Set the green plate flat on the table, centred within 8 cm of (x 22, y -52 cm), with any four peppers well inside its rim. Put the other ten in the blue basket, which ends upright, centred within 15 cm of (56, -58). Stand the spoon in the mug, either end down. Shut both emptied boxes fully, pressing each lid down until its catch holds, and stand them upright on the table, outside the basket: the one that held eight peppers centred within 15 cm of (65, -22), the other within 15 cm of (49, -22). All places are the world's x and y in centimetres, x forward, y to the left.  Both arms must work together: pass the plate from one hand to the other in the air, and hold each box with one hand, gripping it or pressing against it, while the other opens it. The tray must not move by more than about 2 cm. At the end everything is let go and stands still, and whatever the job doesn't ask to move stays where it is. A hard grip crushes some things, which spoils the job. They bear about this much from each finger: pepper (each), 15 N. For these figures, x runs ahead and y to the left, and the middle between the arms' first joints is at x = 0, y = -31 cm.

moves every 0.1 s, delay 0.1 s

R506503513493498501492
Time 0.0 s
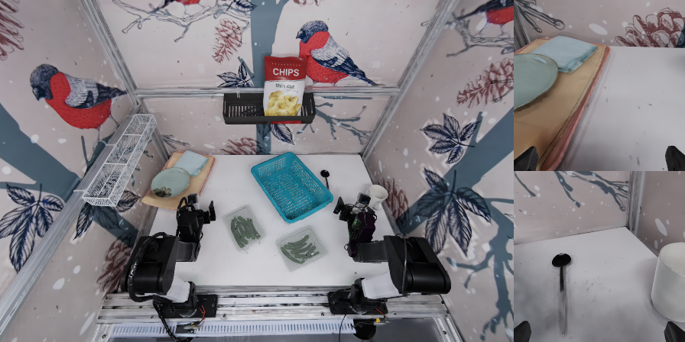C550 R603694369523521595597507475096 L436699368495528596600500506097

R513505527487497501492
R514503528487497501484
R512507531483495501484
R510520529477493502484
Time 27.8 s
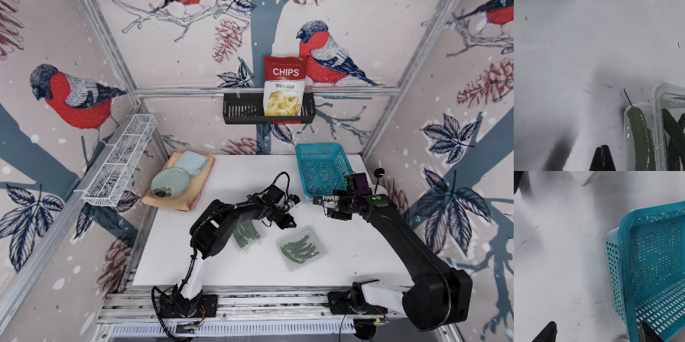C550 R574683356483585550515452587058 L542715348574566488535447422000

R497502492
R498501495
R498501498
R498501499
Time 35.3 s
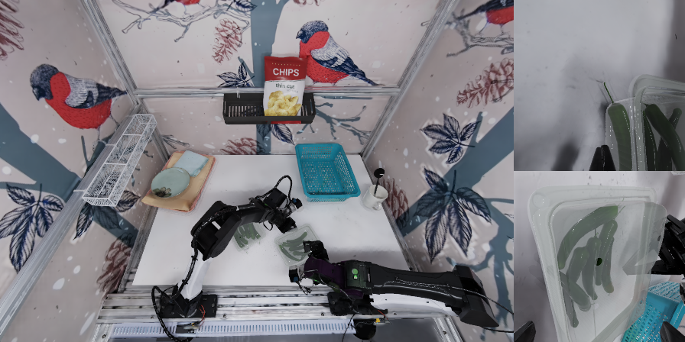C550 R548702314476572565472431567090 L543716344573566486533447422000

R496494501 L501494500
R498497500 L501495501
L501496501
hold
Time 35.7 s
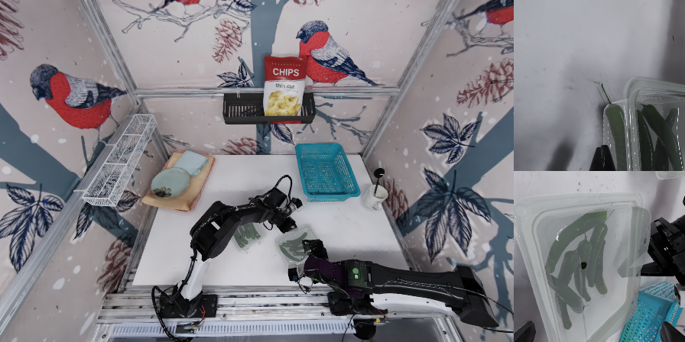C550 R547700315475571566474429566090 L543715344574566486533447421000

R500501501 L501499499
R499501503 L501499498
R498501505 L501499497
R497501505 L501500496
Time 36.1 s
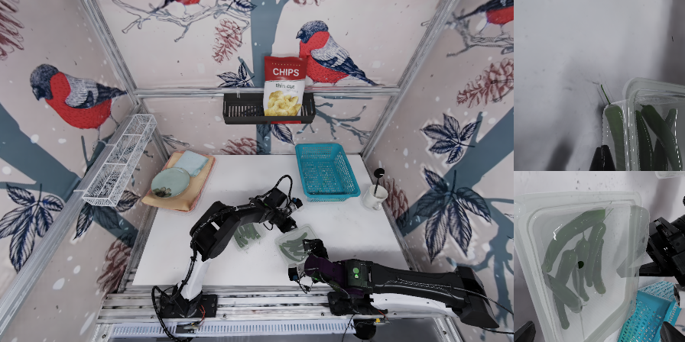C550 R547700315475571566474429566090 L543715344574566486532447421000

R496500505 L501501496
R495499505 L502501496
R494498506 L502501494
R493497506 L502501493
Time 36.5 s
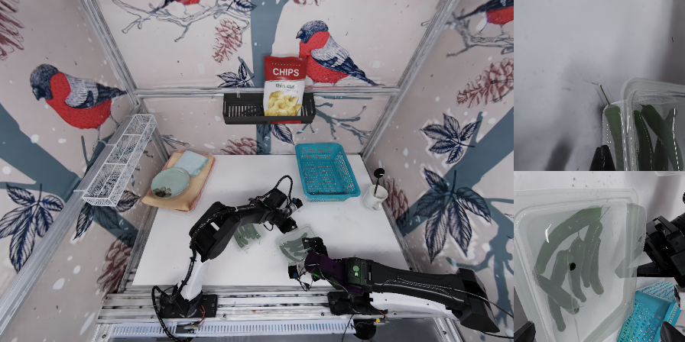C550 R547700316475571565473430566090 L543715344574566488533448421000

R494496505 L502501493
R494495504 L502501492
R494496504501500503500 L502501492
R495497504 L502501492498502500500
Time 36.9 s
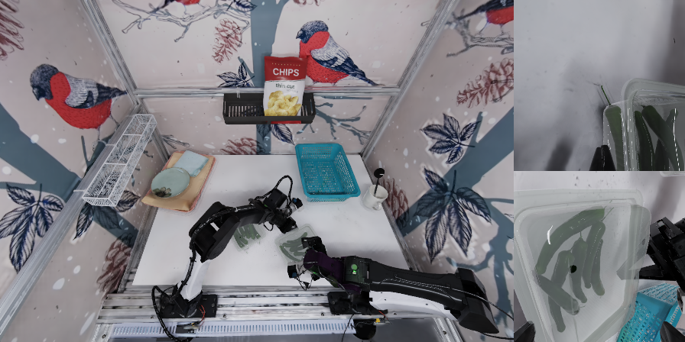C550 R547700317476573564471431567090 L543715344574566489534449421000

R495497504501501503500 L502501492498502500500
R495497503501501503500 L502501492498502500500
R495497503501501503500 L502501492498502500500
R495496503502501503500 L502501492498502500500
R495496503502501503500 L502501492498502500500
R496496503502501503500 L502501493
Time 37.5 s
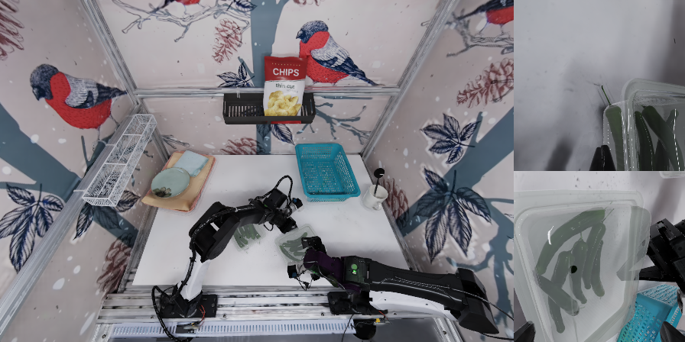C550 R547700317475573564471431567090 L543715344574566489534449421000

R497496503502501503500 L502501493498502500500
L500501497
R506506498498501496500 L494501509
R508507496498500495500 L492501515501496500500
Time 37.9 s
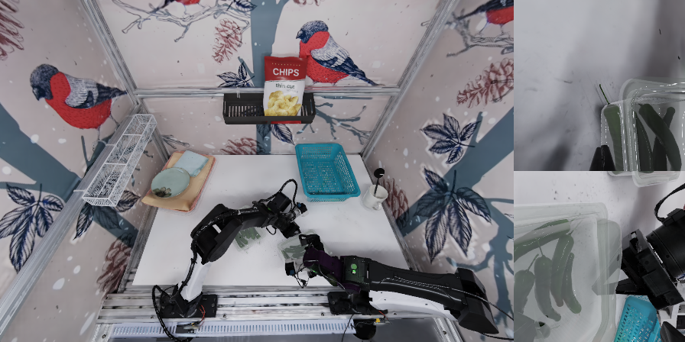C550 R544698319472569567476427564090 L546715338574566483529447421000

R507507496497500495500 L494501513501496500500
R507506496498500496500 L497501509
R505504497498500497500 L500500504
R503503497 L501500503
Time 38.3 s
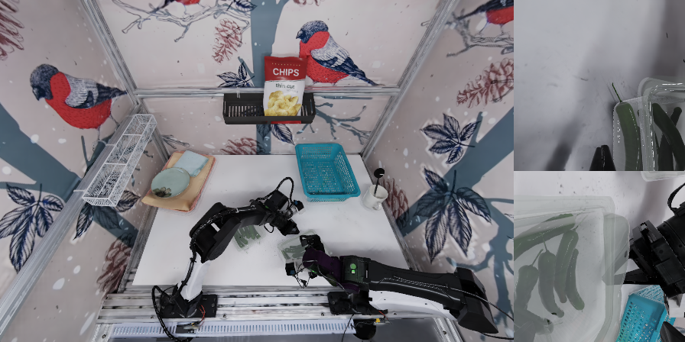C550 R545699318474570566474429565090 L544715341574566485532446422000

R502502498 L501500503
L501500502
L501500502
R498499499
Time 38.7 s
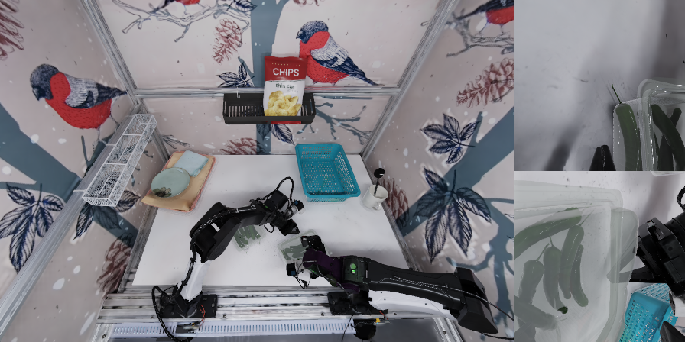C550 R546700318476571566473430566090 L544715341574565485532446422000

R498499499
hold
hold
hold
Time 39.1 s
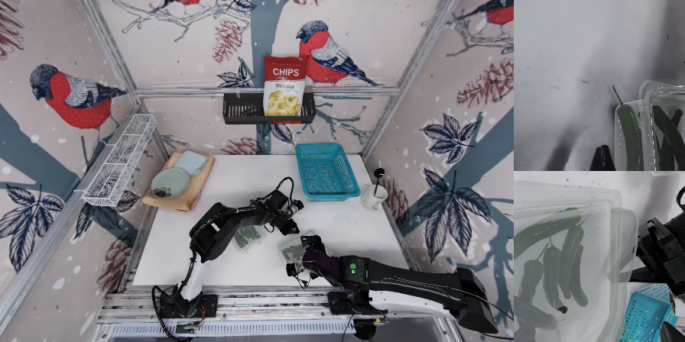C550 R546700318476571566474430566090 L544715341574566486532447421000

hold
R498485502 L500500498495500498500
R498470505 L500499495490500496500
R498468505 L500499494488501495500
R499469510 L499500493485501494500
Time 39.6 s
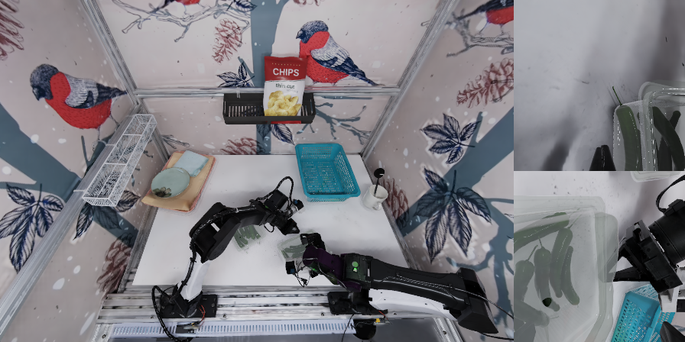C550 R544693319474570566476429566090 L544714341575564485532444423000

R501473513499499496500 L499502491482502493500
R501478513499498495500 L500504491483502494500
R500489507499497495500 L494507505486502496500
R502502501498497495500 L489506520490502498500
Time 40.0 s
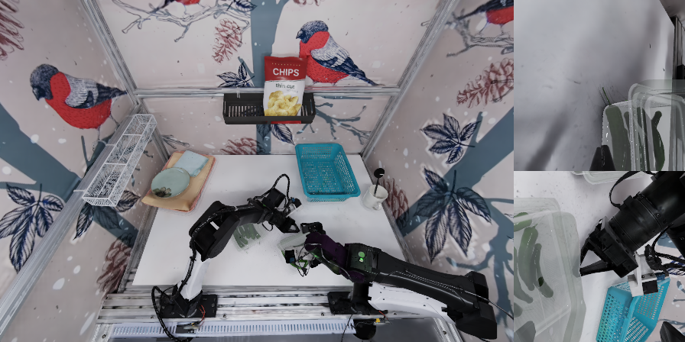C550 R543682323473569567478428566090 L544713341579558478529434430000

R503507499498497495500 L490504523493502499500
R499494509499498496500 L488502527496503499500
R495482519500499497500 L487503523496505499500
R493478521 L488506518496505500500
